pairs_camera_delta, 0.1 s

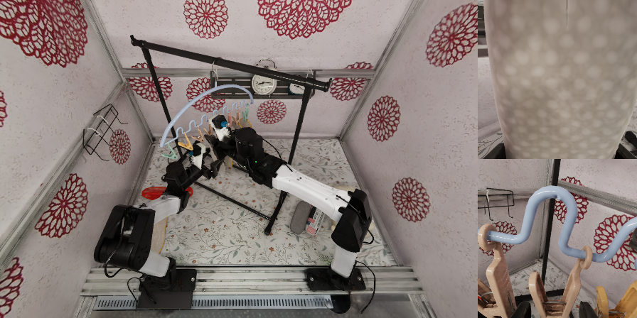R -93 -86 684, -70 -50 51, 70 -63 35, 38. L -96 -16 796, 67 -61 42, 74 51 -44, 71. Camera 865, 0 -64 -77

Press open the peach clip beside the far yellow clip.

R: position x=-8 y=-10 z=-2 rotation rx=+1.1 ry=-0.8 rz=+0.7 grip=-1 | L: grip=-4
